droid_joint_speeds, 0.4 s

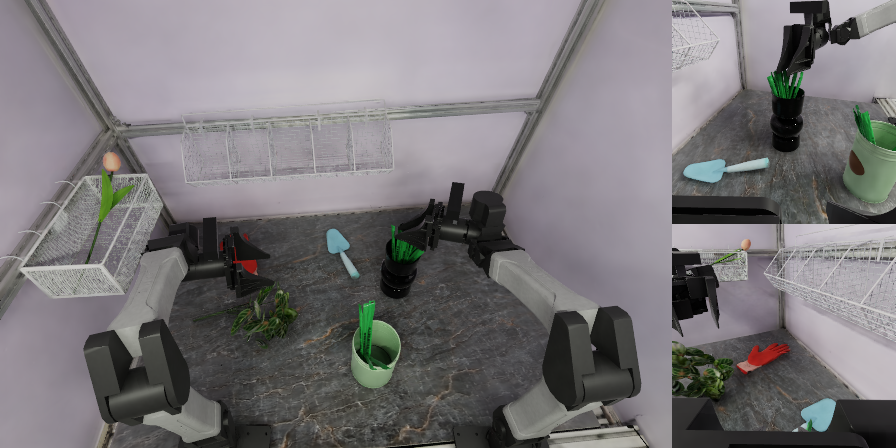R joints 7 94 68 12 -62 -12, 409 -107 240, 34 93 -11, 94 -35 -2, 27. L joints 14 90 73 -64 80 81, 317 217 221, 26 -95 -18, -96 -27 2, 74. Camera -96 43 858, 66 1 -75, 0 -100 -2

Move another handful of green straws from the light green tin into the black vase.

[-0.23, -0.19, 0.42, -0.81, -0.23, -0.17, 0.63, 0.00, 0.00, 0.00, 0.00, 0.00, 0.00, 0.00]
